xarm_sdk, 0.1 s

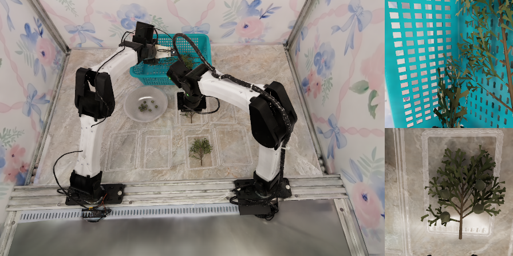R 300 -47 102, 22 8 -97, 5 -100 -7, 29. L 613 96 103, 71 -18 -68, -69 5 -72, 16. Camera -169 -39 838, 46 -2 -89, -4 -100 0
right.set_servo_cartesian([300.2, -47.2, 102.3, -175.8, -12.8, 1.8])
right.set_gripper_position(263)
left.set_servo_cartesian([613.4, 96.0, 103.1, -133.3, -5.0, -99.3])
left.set_gripper_position(145)

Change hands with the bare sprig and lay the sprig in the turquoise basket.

right.set_servo_cartesian([292.9, -57.2, 93.5, -179.2, -7.9, 3.1])
right.set_gripper_position(250)
left.set_servo_cartesian([618.4, 96.6, 84.8, -133.7, -1.7, -98.8])
left.set_gripper_position(0)
